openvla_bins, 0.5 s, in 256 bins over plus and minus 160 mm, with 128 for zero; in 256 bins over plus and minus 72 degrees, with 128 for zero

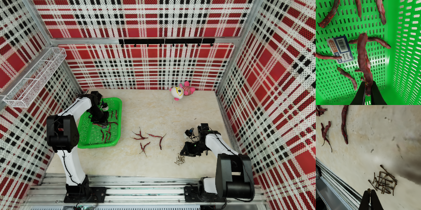R 141 280 833, -60 51 62, 80 32 51, 2. L -339 123 949, 19 63 75, 98 -12 -15, 7. Camera 878, 0 -64 -77

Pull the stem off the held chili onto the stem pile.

129 130 130 128 128 128 0 127 140 143 128 128 128 13
